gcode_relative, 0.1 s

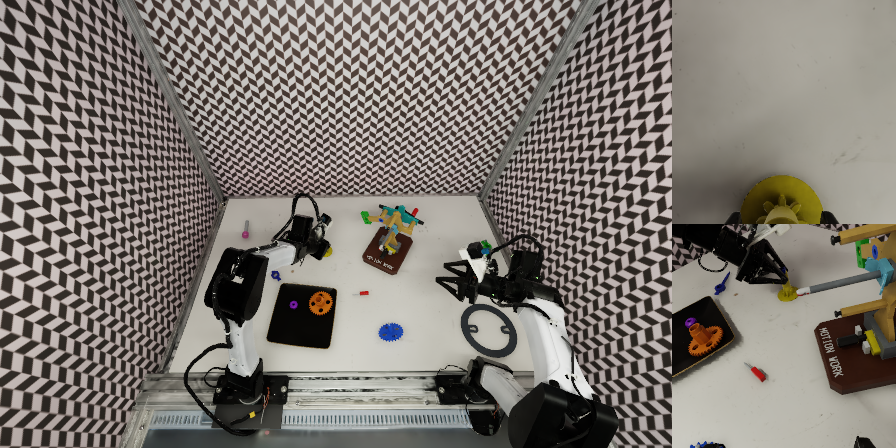R 242 -227 212, 50 79 -35, 78 -59 -20, 56. L 453 115 56, 56 -43 -71, -61 -80 0, 35. Camera -120 56 881, 63 1 -78, 0 -100 -2

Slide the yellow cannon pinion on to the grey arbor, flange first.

T2 G91 G1 X0.9 Y-0.8 Z0.8 A-0.1 B-0.2 C0.2 S0.0
